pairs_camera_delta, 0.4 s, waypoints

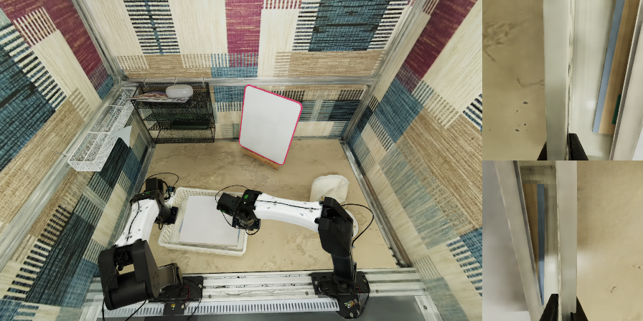R 22 256 823, 2 47 88, 99 8 -7, 11. L -298 245 843, -4 49 87, 99 11 -2, 13. Camera 880, -1 -63 -78

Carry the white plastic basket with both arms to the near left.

R: position x=+7 y=+3 z=+6 rotation rx=+0.2 ry=+1.2 rz=-0.4 grip=+15 | L: position x=+5 y=-3 z=+2 rotation rx=+0.4 ry=+2.6 rz=-1.0 grip=+13
